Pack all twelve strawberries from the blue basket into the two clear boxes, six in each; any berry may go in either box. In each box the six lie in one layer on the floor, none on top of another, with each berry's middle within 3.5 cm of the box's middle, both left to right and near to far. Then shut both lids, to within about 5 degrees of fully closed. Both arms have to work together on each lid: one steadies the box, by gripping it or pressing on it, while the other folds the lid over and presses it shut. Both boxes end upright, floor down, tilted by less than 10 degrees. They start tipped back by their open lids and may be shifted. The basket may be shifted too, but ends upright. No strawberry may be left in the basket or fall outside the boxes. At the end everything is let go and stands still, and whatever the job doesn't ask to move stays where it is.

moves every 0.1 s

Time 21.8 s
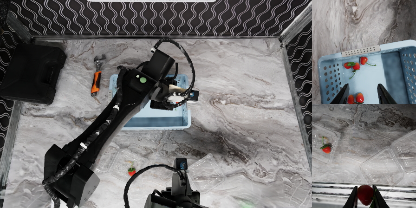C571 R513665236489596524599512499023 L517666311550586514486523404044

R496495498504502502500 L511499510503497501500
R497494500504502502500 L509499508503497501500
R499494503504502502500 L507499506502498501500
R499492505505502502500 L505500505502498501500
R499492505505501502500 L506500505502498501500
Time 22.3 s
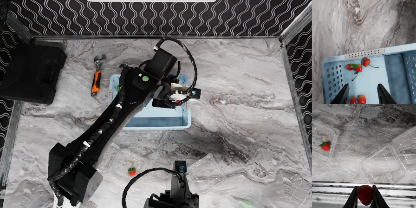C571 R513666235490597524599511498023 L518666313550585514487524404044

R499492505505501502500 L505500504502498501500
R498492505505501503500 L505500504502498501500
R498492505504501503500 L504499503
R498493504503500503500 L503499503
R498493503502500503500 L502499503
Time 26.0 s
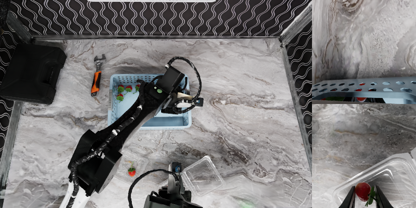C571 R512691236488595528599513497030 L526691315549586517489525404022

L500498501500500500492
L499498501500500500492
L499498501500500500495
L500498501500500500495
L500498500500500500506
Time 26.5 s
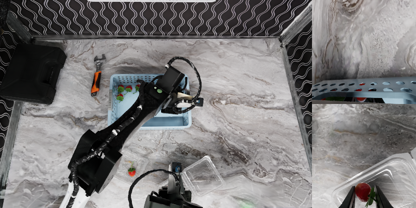C571 R512691236488595528599513497030 L526691315549586517489525404021

hold
L500498500
L500498500
hold
hold
L500498501
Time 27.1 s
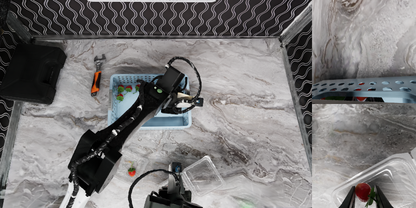C571 R512691236488595528599513497030 L526691315548586517489525404021

L501498501
L501498501
L501498501
L502498502
L502498502
L502498502
R500489500 L499489501
R500479500 L496479500
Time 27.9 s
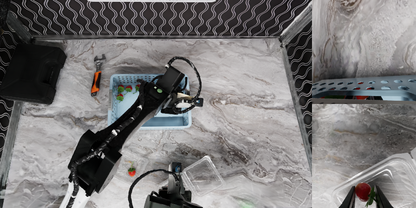C571 R512691236488595528599513497030 L526691315548586516489524404021

R499459500500500500514 L492460498
R497442500500500501514 L488442496
R498431502501499500509 L485423497501501498500
R506431502502498497500 L481415496500502499500
R520449510502498494500 L475430489497502500500
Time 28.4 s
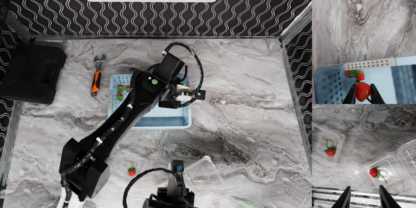C571 R510668237483594530598518499044 L522669315548586518488527404021

R530467519502497492500 L469450477493503502500
R537484527501497492500 L463475466490503503500
R535491531502497494500 L463486464491503502500
R531494531502495496500 L462494463492503501500
R530499529501494497500 L465495466494503500500
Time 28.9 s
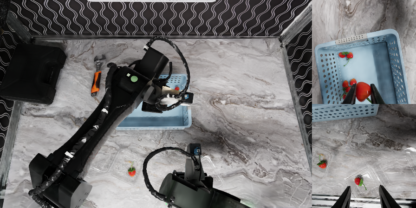C571 R523661249490594533599511498044 L508660305544589510486518403021

R526501531501493497500 L467495469496503499500
R521501532501493498500 L469496471497503498500
R513500535502492500500 L469497471497503498500
R508500538502492501500 L470496472498503497500
R500501541502492501500 L471497471498503497500
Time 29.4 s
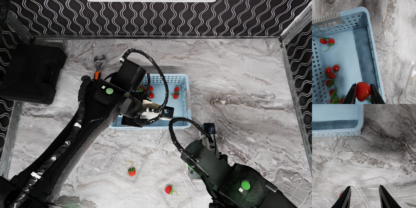C571 R535662264495594535600506500044 L493660292541591504484512402021

R493502543502491501500 L471498470497503497500
R481499546503491502500 L474499468497503497500
R474495548505492503500 L475500465496504498500
R467493548505493504500 L478502460496504498500
R465495546505494504500 L480503458495503498500
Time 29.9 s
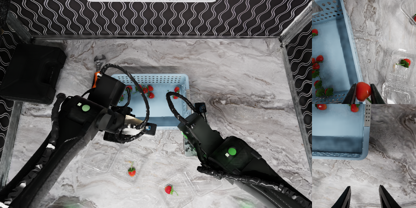C571 R531664279496593536600502508044 L482660280541591501481509402021

R464496543504496504500 L484505455495503498500
R463496541504496503500 L487505455494503498500
R463497541504497503500 L492507453494502499500
R463497541504497502500 L496508452494502499500
R465498540504497502500 L500509450494502499500
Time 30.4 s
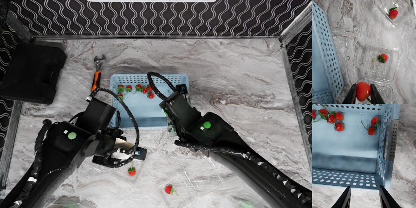C571 R518665294493592538599502512044 L477662263540592496478505403021

R466499539504497501500 L503509451494501499500
R468500537503498500500 L504507467495500499500
R469501536502498499500 L503505482496499499500
R478501524 L502504494497498499500
R481502520501498499500 L501504495497498499500
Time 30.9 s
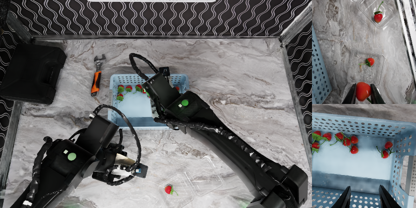C571 R508665308492590542599502514044 L477663255539592494477503403021

R483503517 L501504494497499499500
R479503520 L501504494496499499500
R483504515 L501503494497499499500
R487505510500498499500 L502501496
R488504508 L502501497
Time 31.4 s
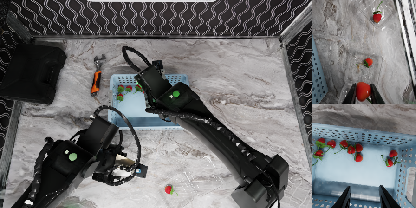C571 R503665314493590543599501515044 L477664253540591492478501402021

R487503510 L502500498
R486503510
R488505508
R488505507
R488505507500498499500
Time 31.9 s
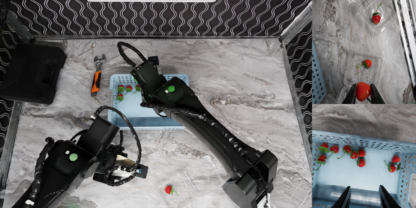C571 R500665317493590543599501515044 L478664253540591491478500402021

R489505507
R491505504
R493505501
R493505500
R493505501
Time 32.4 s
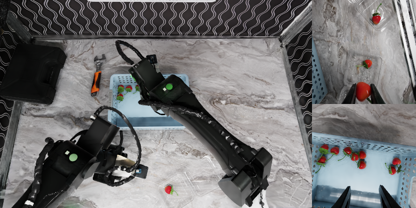C571 R499665318493590543599499516044 L478664253540591492478501402021

R492504501
R493504501
R495503500
R497501499
hold
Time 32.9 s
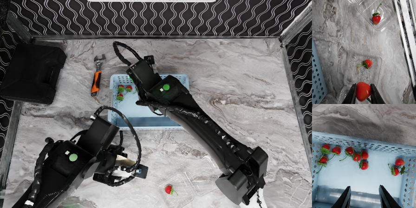C571 R498666318493590543599499517044 L478664253540591492478501402021

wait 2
R498512504 L506512503
R497524507 L512524505
R496537510 L517535507
R498547511 L519541510
R499536510 L514529511
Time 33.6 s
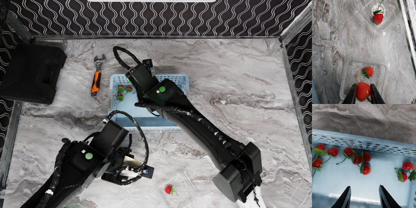C571 R496674320493590543599499517044 L481673252540591489476499403021

R499530510 L510527511502498499500
R499524511 L506525511502498499500
R500524510 L504529508
R502523508 L503523506
R503523507 L503518506
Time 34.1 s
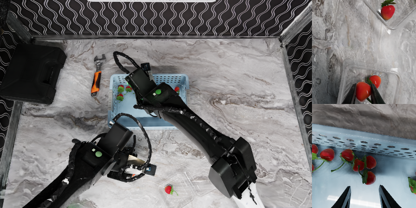C571 R494683322493590544598499518044 L484683254541591490477500403021

R504520507 L503516506
R504518506 L502517504
R505518505 L500517502
R505518505 L500515502
R506518505 L500514502
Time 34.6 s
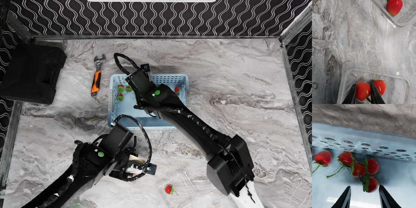C571 R494687323492589544598499518044 L484687255541591492478501403021

R506518504 L500515502
R506517504 L500514502
R505514503 L500511502
R505511502 L500508502
R506509502499501501495 L500506501499499501514
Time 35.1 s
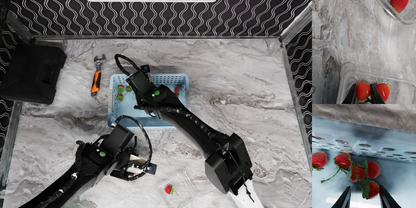C571 R494689324493589544598499518044 L484689255542590492478502403023

R506508502499501501495 L499506500499499502507
R506508501499501501492 L499506499
R505504502499501501492 L498506499
R502500502500501501492 L498506500
R501499501500500500492 L498504500
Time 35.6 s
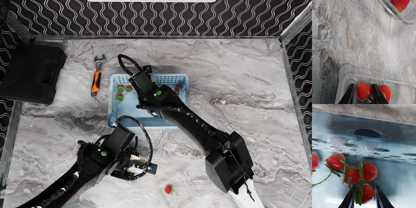C571 R495692324493590543599500517030 L484690255541591491478500402028

R500499499500500500492 L498502501
R499499499500500500492
R499499499500500500492
R499499499500500500492
R499499499500500500495
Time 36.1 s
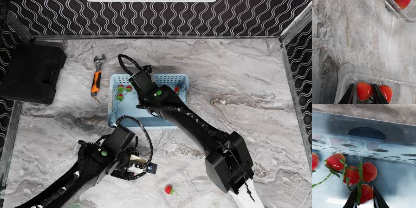C571 R495692325492590543599500517023 L484691255540591491478500402028

R500490497500500500495 L500490500
R501480495500500500506 L500480500
R502463491 L500461500500500499511
R504445488 L502443503502500498511
R503425485499499500500 L501430504504497499506
